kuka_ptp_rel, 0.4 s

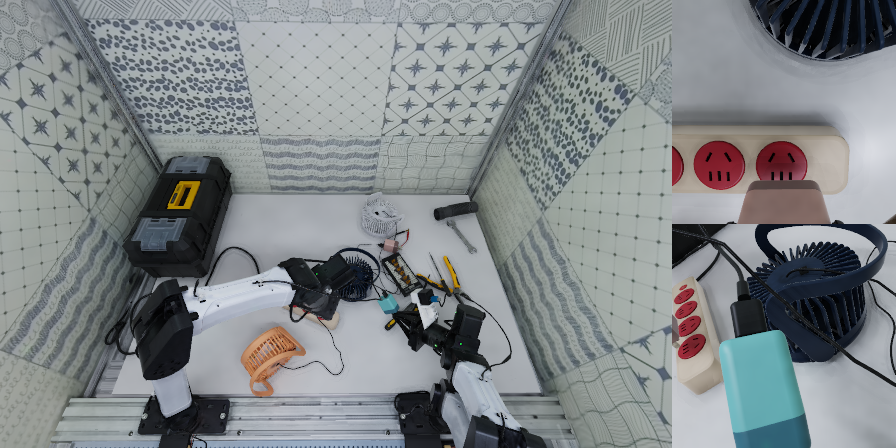R joints -18 51 5 3 -58 -17, 220 -220 86, 60 71 -36, 62 -70 -35, 6. L joints -59 106 83 -53 -11 -31, 243 -16 102, 25 -9 -96, -41 -91 -2, 40. Camera -100 -50 884, 62 0 -78, 0 -100 0

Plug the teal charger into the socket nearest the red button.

R: PTP_REL {A1 0.07, A2 -0.06, A3 -0.07, A4 0.06, A5 0.14, A6 0.08}
R: GRIP(0.0)
L: GRIP(0.0)
